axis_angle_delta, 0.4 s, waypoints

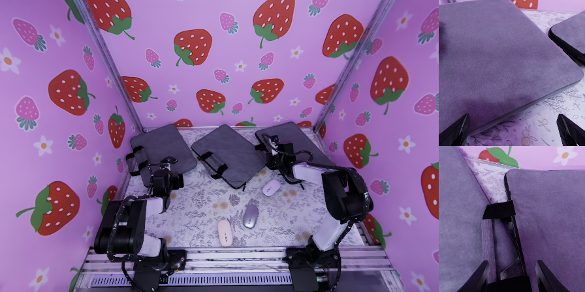R 463 -215 97, 78 7 -63, 18 -98 10, 51. L 359 310 67, 84 6 -55, 8 -100 2, 94. Camera -123 63 879, 64 0 -77, -1 -100 -1

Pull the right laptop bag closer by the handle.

right position: 0.9 3.8 -0.9; rotation: 0.30 0.68 0.67 12.7; gripper: 4.6
